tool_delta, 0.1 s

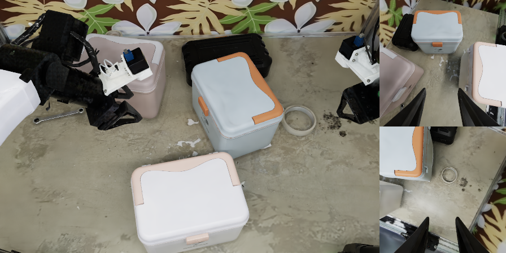R 318 550 394, -16 93 32, 90 1 43, 49. L -113 556 402, 59 77 24, 36 1 -93, 59. Camera 789, 0 84 54, 100 0 0

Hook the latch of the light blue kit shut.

R500500500500500500499 L497502503498499499501
